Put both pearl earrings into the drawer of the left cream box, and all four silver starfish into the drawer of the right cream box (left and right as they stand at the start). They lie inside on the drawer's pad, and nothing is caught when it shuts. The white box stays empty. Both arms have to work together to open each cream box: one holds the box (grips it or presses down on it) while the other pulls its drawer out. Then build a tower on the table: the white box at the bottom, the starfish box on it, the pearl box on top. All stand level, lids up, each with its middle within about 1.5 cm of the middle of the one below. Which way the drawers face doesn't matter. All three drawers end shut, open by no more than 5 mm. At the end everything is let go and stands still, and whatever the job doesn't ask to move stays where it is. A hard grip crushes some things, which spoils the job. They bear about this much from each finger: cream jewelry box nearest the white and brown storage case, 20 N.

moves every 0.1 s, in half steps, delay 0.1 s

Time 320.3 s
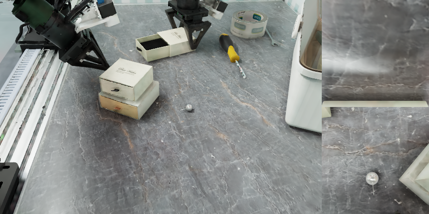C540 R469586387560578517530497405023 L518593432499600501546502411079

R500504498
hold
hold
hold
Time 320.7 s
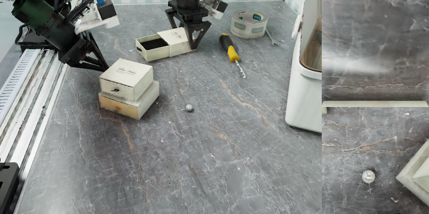C540 R469586387560579516530497405023 L518593432499600501546502411079

R527506512
R547510519
R558512528
R556510531
R538504534504496498500
R522508531506494498500
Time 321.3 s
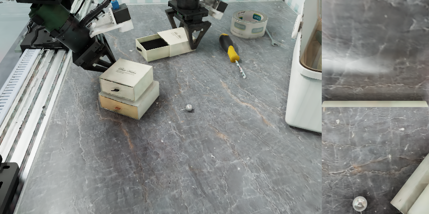C540 R476588387559579513528495404023 L518593432499600501546502411079

R512514527504496498500
R511522523
R511524517
R511522517
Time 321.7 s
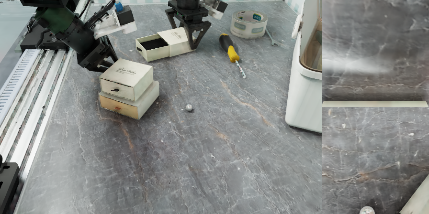C540 R477591389559579515529496404023 L518593432499600501546502411079

R513520515
R513522513
R512522509
R510518507
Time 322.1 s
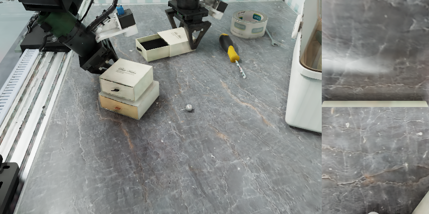C540 R478593390559579516529497404023 L518593432499600501546502411079

R508514504
R508512502
R508512500
R508512500
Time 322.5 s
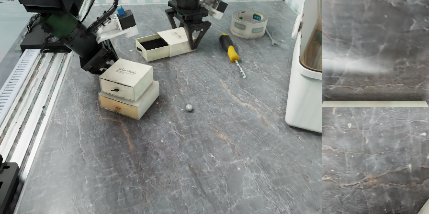C540 R478593391560579516529498404023 L518593432499600501546502411079

R508512498
R506508500
hold
hold
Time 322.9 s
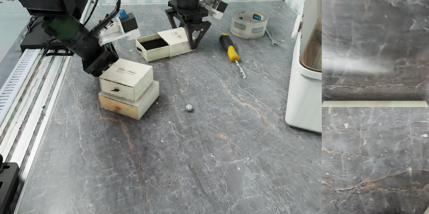C540 R479595391560579516529497404023 L518593432499600501546502411079

hold
hold
R500498500502500500485
R500498500500500500485
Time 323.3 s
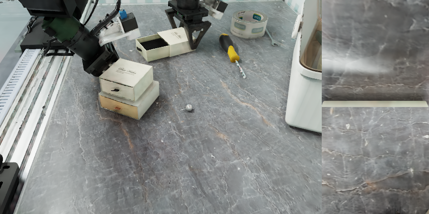C540 R479595391560579516530497405014 L518593432499600501546502411079

R498500500500500500493
R500498498
hold
hold
R500500498500500500504
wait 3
R498474498
R498448498
R500424498
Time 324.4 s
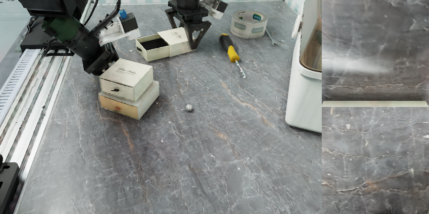C540 R479595390560579516530497405012 L518593432499600501546502411079

R500404506
R514406539506496498500
R526422560504492498500
R530444562502490500500
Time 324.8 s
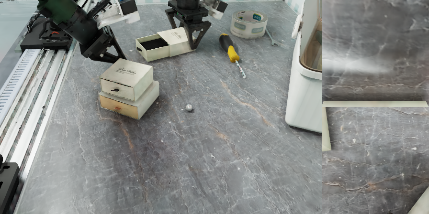C540 R480582394560578518531498405012 L518593432499600501546502411079

R532466564498490500500
R532486566494488502500
R528490564492488502500
R530492570496486502500
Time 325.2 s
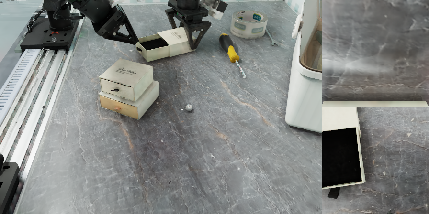C540 R486578403559578520534499406012 L518593432499600501546502411079

R532494576496486500500
R530498572498488500500
R532504574498486500500
R530504570498486502500
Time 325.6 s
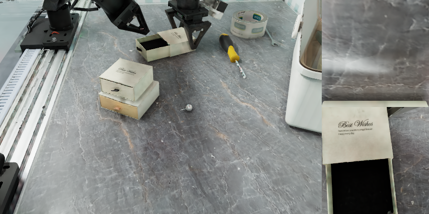C540 R491578415558578523539498408012 L518593432499600501546502411079

R530502570498486502500
R521500549498490500500
R509514525498492500500
R500526506
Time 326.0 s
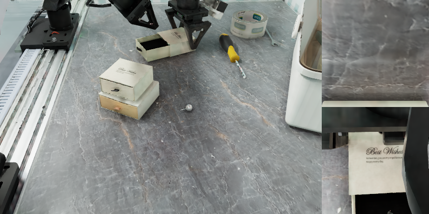C540 R496579423556579525544498410012 L518593432499600501546502411079

R498534504
R500538504
R502532508
R503526510
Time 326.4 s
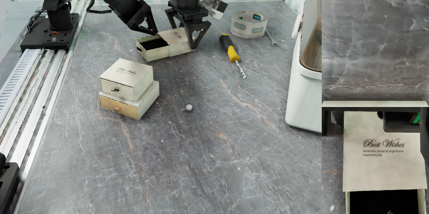C540 R495583422556579524545496411012 L518593432499600501546502411079

R503524510
R504526508
R504526508
R502522508
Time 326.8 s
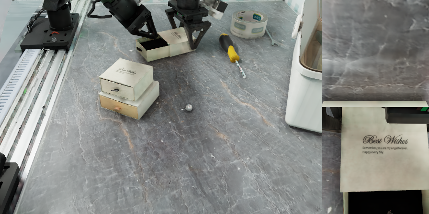C540 R495586422556579525545496411012 L518593432499600501546502411079

R501516510
R501512510
R501510510504500500514
R502510508502500500510
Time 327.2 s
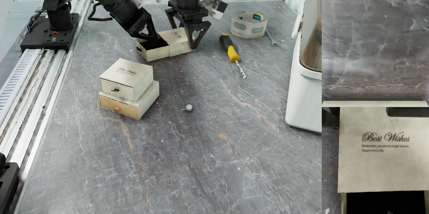C540 R496587422556579525545497411016 L518593432499600501546502411079

R502510508502500500506
R502510508
R502508508
R502502506
